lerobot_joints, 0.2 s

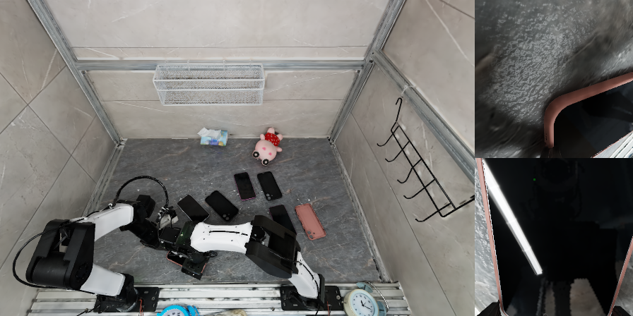R joints 74 120 88 -59 0 5, 110 67 26, -1 -2 -100, 93 -37 0, 72. L joints -7 86 38 -51 30 19, 165 200 19, -21 -48 -85, -34 -78 53, 1. Camera -117 -57 888, 64 -1 -77, -1 -100 0
{"right_j1.pos": 74.0, "right_j2.pos": 120.2, "right_j3.pos": 88.1, "right_j4.pos": -59.5, "right_j5.pos": 0.2, "right_j6.pos": 4.9, "right_grip.pos": 79, "left_j1.pos": -7.2, "left_j2.pos": 86.3, "left_j3.pos": 38.1, "left_j4.pos": -51.3, "left_j5.pos": 30.4, "left_j6.pos": 18.9, "left_grip.pos": 1}

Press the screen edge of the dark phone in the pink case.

{"right_j1.pos": 74.1, "right_j2.pos": 120.7, "right_j3.pos": 89.8, "right_j4.pos": -60.8, "right_j5.pos": 0.6, "right_j6.pos": 4.6, "right_grip.pos": 78, "left_j1.pos": -7.2, "left_j2.pos": 86.3, "left_j3.pos": 38.1, "left_j4.pos": -51.3, "left_j5.pos": 30.4, "left_j6.pos": 18.9, "left_grip.pos": 0}
